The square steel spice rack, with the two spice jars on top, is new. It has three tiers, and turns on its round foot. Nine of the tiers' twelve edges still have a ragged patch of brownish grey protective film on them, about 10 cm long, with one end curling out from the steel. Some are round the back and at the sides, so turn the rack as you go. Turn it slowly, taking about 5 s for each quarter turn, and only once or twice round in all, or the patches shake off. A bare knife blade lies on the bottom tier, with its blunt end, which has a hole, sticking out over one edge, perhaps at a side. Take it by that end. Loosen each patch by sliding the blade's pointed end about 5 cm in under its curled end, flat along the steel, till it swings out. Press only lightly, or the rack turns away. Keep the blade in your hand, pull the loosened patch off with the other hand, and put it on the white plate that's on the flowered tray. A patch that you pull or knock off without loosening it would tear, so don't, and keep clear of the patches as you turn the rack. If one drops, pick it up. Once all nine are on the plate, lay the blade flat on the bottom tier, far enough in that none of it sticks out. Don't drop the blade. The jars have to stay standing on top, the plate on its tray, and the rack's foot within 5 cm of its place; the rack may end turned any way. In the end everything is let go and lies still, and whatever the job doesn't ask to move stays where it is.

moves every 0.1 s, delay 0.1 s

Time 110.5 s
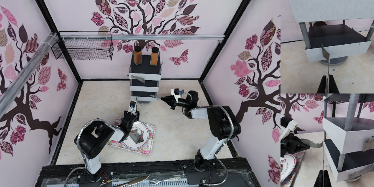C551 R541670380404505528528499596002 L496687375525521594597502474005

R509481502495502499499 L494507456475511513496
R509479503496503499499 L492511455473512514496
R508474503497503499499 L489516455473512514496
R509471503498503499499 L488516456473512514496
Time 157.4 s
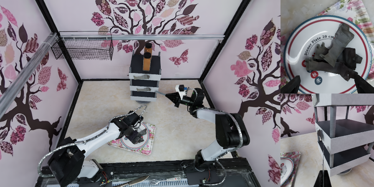C551 R548664382408508539539503592002 L492701330521595522573500431093

L501468502502499498500
L500456503502498498500
L502458510507496496500
L502467516510493495500
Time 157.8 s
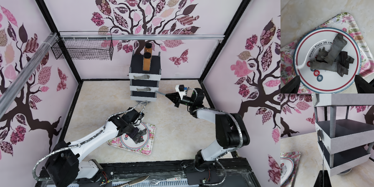C551 R548664382408508539539503592002 L495690332526592528573500431093

L500482514508492497500
L503484522512490494500
L507480530517489491500
L511480536521487489500
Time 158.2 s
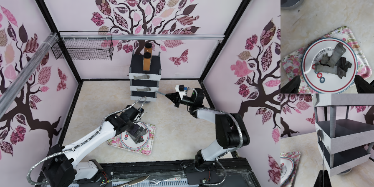C551 R548664382408508539539503592002 L496683336530588537576502435093

L511485537521487489500
L511490537520486490500
L511491538520486490500
L513488538521486489500
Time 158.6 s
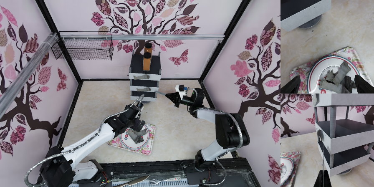C551 R548664382408508539539503592002 L499678346533575557582506444093

L513488538522487488500
L512488538522487488500
L512485537523487487500
R499502503 L512483537523487486500
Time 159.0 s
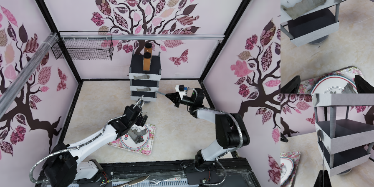C551 R548664382408508539539503592002 L502674356533559574588508454093

R497504507499500500499 L512482536523487486500
R494504509499499500499 L511482535523487486500
R490501509499498500499 L511482534523487486500
R487499507500497500499 L511483536523488486500
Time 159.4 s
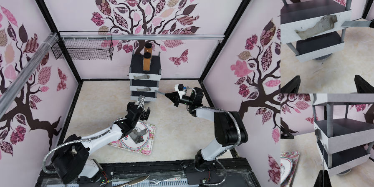C551 R547665384408509538538504592002 L506671367530539587593507464093

R487498506500497500499 L511484539522488486500
R487500506500497500499 L509484540517491489500
R486502506499497500499 L508478541514494491500
R485503506498497500499 L504475529511496492500
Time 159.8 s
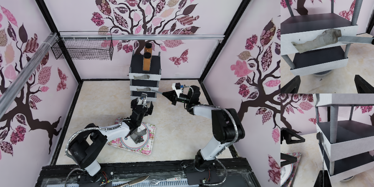C551 R542665386406508533533503594002 L511671377526523594596504473093

R485504505 L500482517507497495500
R485503504498498500499 L501495506503499498500
R484503504498498499499 L501502504
R483501503499497500499 L501502504
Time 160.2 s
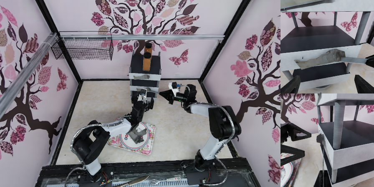C551 R537665387405508529529503596002 L511665382525515596597500475093

R483500503499497500499 L501502504
R486498500499497500499 L501502503
R488495497500497500499 L500502502
R493496496
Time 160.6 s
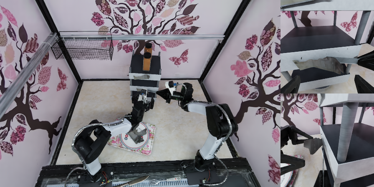C551 R532664388404507525525501597002 L512665383525514596597500475093

R496497494
R498497492499499500499
R498496491
R497499489
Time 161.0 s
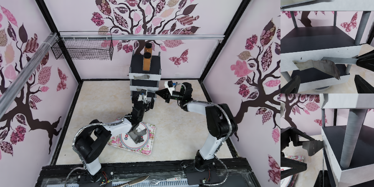C551 R531663387403507524524501597002 L512665383525514596597500475093

R497501488
R497503487498499499499
R498502490
R499500492
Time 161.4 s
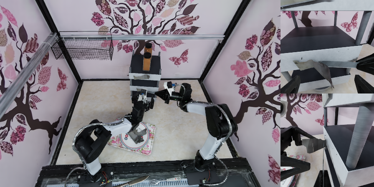C551 R529664386403507523523502597002 L512665383524514596597500475093

R500499493
R500500493
R500500493
R500500493
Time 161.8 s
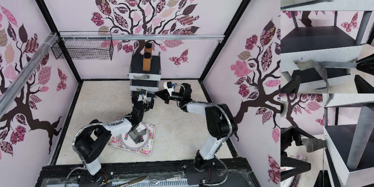C551 R529664385403507523523502597002 L512665383524514596597500475093

R500500494
R501501496
R501502498
R501502499
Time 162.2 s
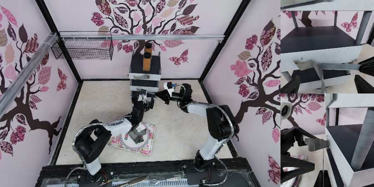C551 R529664384403508523523502597002 L512665383524514596597500475093

hold
hold
hold
hold
L496497501501500499460
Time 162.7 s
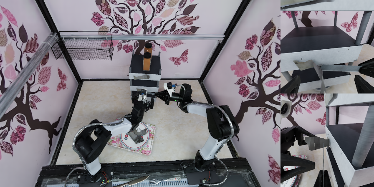C551 R529664384403508523523503597002 L512665383524514596597500475093

L492493501502500498460
L488493501502500499460
L487494500501501499460
L487495498501502499460
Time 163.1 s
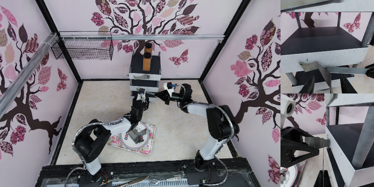C551 R529664384403508523523503597002 L509665385522513597598500478034

L486496496501502499476
L491495494501503499494
L496497493501503499495
R513494497 L498496492501502499495
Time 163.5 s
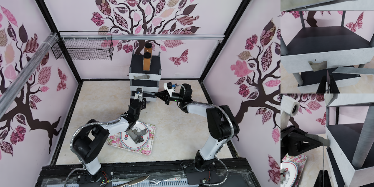C551 R529664384403508523523503597002 L505665386522514597598501478006

R527489493 L498495491501502499495
R533486491501500500499 L498494491
R536482491500501500499 L498496483500502499495
R533481490498501500499 L498497475499503500495
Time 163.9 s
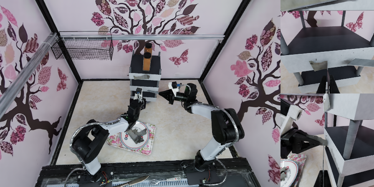C551 R537659383404507526526500597002 L505665386522514597598501478006

R527485490496500500499 L498497473498503500495
R521479490496501500499 L499503468493505502495
R517474492496503500499 L501505465490506504495
R513472494496504500499 L500511465487507505495
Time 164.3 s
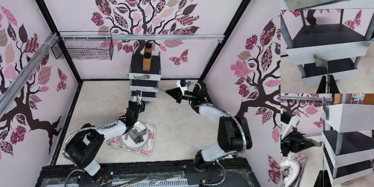C551 R546652380405507530530500595002 L503665379524517596597502476006

R509473497498503500499 L497520461482509508495
R506479501498503500499 L494528457479510510495
R505486503497503500499 L489532453476511511495
R505487504497503500499 L487533452475512511495
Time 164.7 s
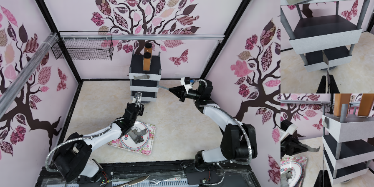C551 R549644377406507532532500595002 L502666370527530591595506470006

R505484504499503501499 L483535453473512512495
R505481504500503501499 L480536453473513512495
R505482504499503501499 L477535453473512513495
R506482505499503500499 L475530454474512513496
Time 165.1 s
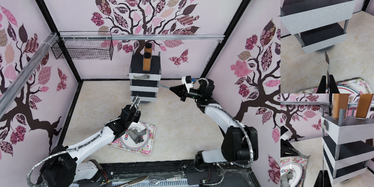C551 R549641377406507534534500594002 L497672359532552579591508458006

R504485507498503500499 L476526454474513512495
R501489508497503500499 L477522455475513512495
R496494509497503500499 L477521455475513511495
R493497510497503501499 L478521454475513511495
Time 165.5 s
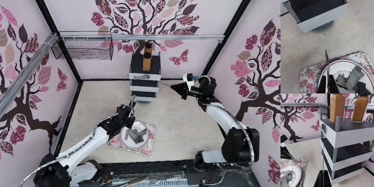C551 R550638378407508536536501593002 L489679349530572562586508449006

R490496510497502501499 L477522454475513511496
R487495510 L477521454475513511495
R486493510 L481526455475513511496
R488494511 L486529457477512509496
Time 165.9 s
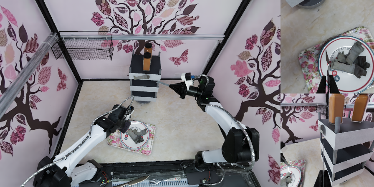C551 R548638379408508537538502593002 L481684339526587542580506440006

R491495510499501501499 L492526464481509507495
R493496509 L499524473487506504496
R494496509 L504523480491504502496
R494495508 L506524483493503501496
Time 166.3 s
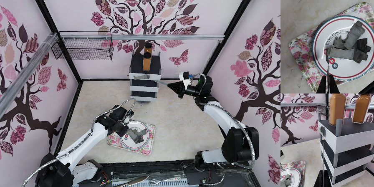C551 R545637380408509538538503592002 L479690333522593528575503434006

R494495508 L508522486495502500496
R494494508 L508517489497501499496
R495495508 L507514491497500498496
R495495508500500501499 L506514491497499499496
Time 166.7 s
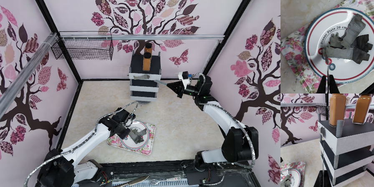C551 R544637380408509538538502592002 L481695331521594525573502431006

R495496507 L505515491497499499496
R495496507 L505515490497499499496
R495495507 L503513490497499500496
R496495507 L502510491497499500496
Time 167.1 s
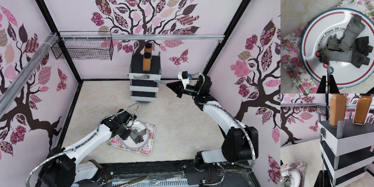C551 R544636380408509538538502592002 L483698331522594525573501431006

R497495507 L500508491497499500496
R497496507 L499508491497499500496
R497496507 L498508490496499500496
R497497506 L498508490496499500496
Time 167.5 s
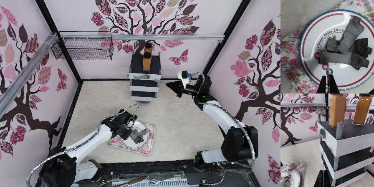C551 R543636381408508538538502592002 L483698331523594526573501431006

R498498503 L498506491497499500496
R500498501 L499503493
R500499501 L500501495
L501498498
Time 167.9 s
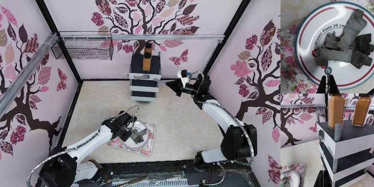C551 R543635382408508538538503592002 L483700329521595523573500432006

L501498498
L500498499
L500498499
hold
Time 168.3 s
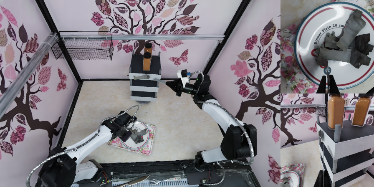C551 R543635382408508538538503592002 L483700329522595524573500432006

hold
hold
hold
hold
L500500501500500501540
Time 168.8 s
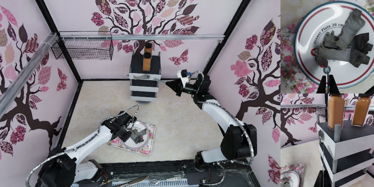C551 R543635382408508538538503592002 L483700328522595523573499432006

L500500501500500501540
L500500501500500500540
L500499501500500500540
L501499501500500500540
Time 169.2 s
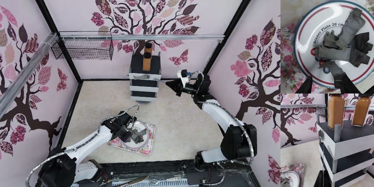C551 R543635382408508538538503592002 L483700328522595523573499432061

L501499501500500500523
L501499501500500500507
hold
hold
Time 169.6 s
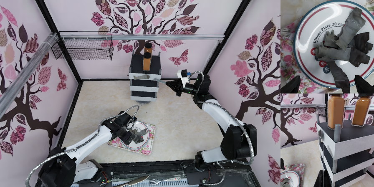C551 R543635382408508538538503592002 L483700328522595523573499432093

hold
hold
hold
hold
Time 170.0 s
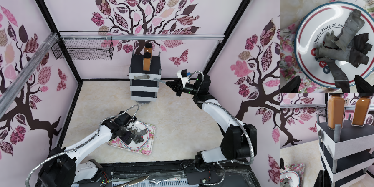C551 R543635382408508538538503592002 L483700328522595523573499432093

L499486500
L498470500501500500500
L498459500502499499500
L500457505506497497500
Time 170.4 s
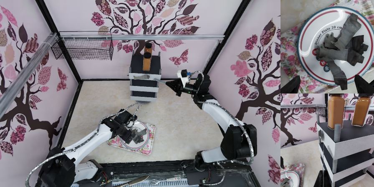C551 R543635382408508538538503592002 L484695329523595523573499432093

L501461510509495496500
L503464516511493495500
L506465523515491493500
L509464528518490491500
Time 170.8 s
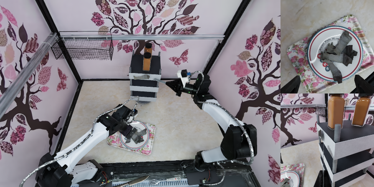C551 R543635382408508538538503592002 L486682333527591532575501434093

L508470525516492492500
L510468530518491491500
L512465535520490490500
L515461539523488489500
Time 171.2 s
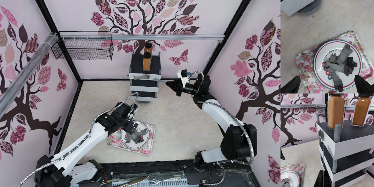C551 R543635382408508538538503592002 L488676339530584545580504440093

L517457542525488488500
L517456544526487487500
L516455544526487486500
L511464534520489489500
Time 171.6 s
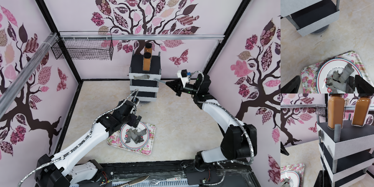C551 R543635382408508538538503592002 L493667349532571563585507448093

L511461534521489488500
L511458535522489488500
L509463529519491489500
R499503504 L510459531521490488500
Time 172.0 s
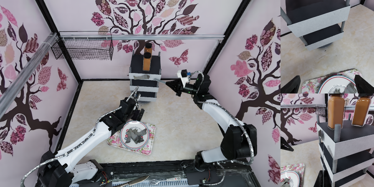C551 R543635382408508538538503592002 L497660357532558575590508456093

R497506508498500499499 L510455532522489487500
R497505508 L509462527519491489500
R494502507500499500499 L509459528520491488500
R491499506501498500499 L509455530522490487500
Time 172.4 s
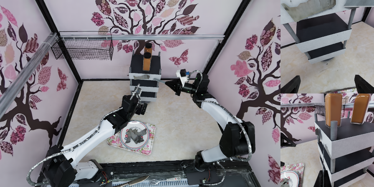C551 R542637384408509538538505592002 L500653365530544585593507464093

R488498506501497500499 L512453537524489486500
R487496506501497500499 L514453540524489486500
R491497504 L508461530519492489500
R490498504501499500499 L504465529515494490500
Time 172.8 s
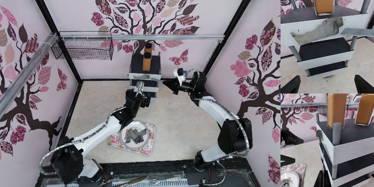C551 R539637386406509534534505594002 L505646375526527593596504472093

R489500505501499500499 L501467530512496492500
R485501506500498500499 L501473524510497494500
R485501506500497500499 L497482515507497496500
R484500505501497500499 L496488505505498498500
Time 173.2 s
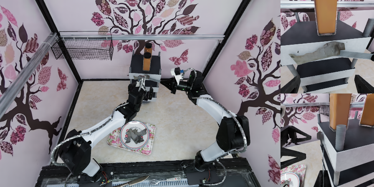C551 R535637387405509531531505595002 L508640383524518595597501475093

R484499503501497500499 L497489503505499498500
R483498502501497500499 L497489503505499498500
R482496502502497500499 L497489503505499498500
R485493499502497500499 L497491503504499499500
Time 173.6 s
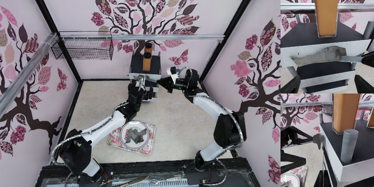C551 R529637388404509526527505596002 L508639383525516596597500475093

R489491496503498500499 L497495502
R494493496 L498498501
R497495494
R499494492502500500499 L499502500
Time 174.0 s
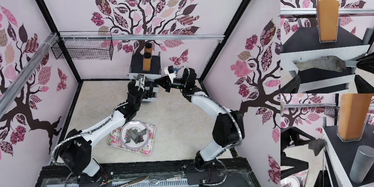C551 R526636387403508524524503597002 L507636384524513596597500475093

R499493490 L499502500
R500492490 L499502500
R499495489501499500499 L499502500
R498500489 L499502500
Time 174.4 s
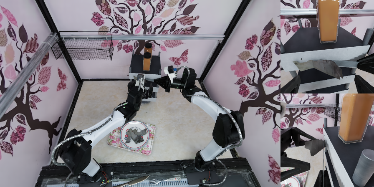C551 R525635386403508524524502597002 L507636384524513596597500476093

R497504490 L500502500
R498504491 L500502500
R500501492 L499502500
R501499493 L500502500
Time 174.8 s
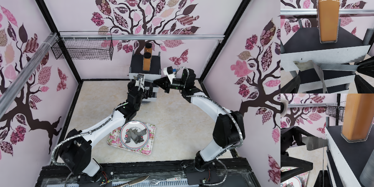C551 R524636385403508523523503597002 L507636384524513596597500476093

R501498493 L500502500
R501498494 L500502500
R501497494 L500502500
R501497495 L500502500
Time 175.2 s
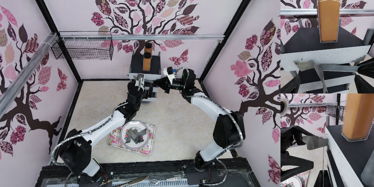C551 R524636385403508523523503597002 L507636384524513596597500476093

R500498496 L500502500
hold
hold
hold
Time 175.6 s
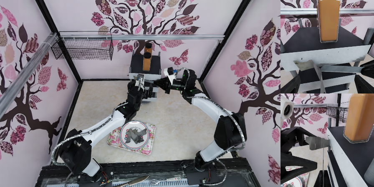C551 R525635383403508523523502597002 L507637384524513596597500476093

hold
hold
L495497499500500499460
L490493499501501498460
L487493499501501498460
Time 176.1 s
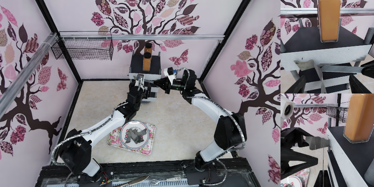C551 R525635383403508523523502597002 L506637384523513596597500477064

L486493498501501498460
L488492496502502498460
L488491496502502498476
L493492495502503499493
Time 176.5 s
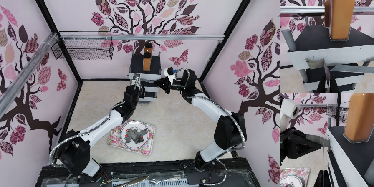C551 R525635383403508523523502597002 L501638386521514597598500479007

L498493494502503499495
R514498497 L499492493502502499495
R529496493 L499492492502502499495
R541492489501499500499 L499491492
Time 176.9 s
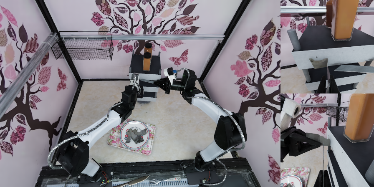C551 R525635383403508523523502597002 L500638386522514597598500478006

R532492490 L499491492
R530501489499497500499 L499492486
R530513489496497500499 L499494479500502500495
R538520490493498500499 L499495473499503500495
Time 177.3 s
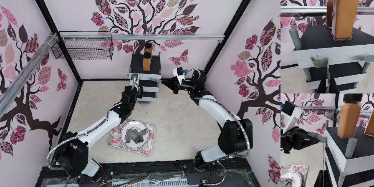C551 R537633381403506525525499597002 L499638385522514597598500478006

R530514493495499500499 L500496478
R527514492494498500499 L502503477495504502495
R527519490493498500499 L502508476491505504495
R533526490491499501499 L501513470488506506495
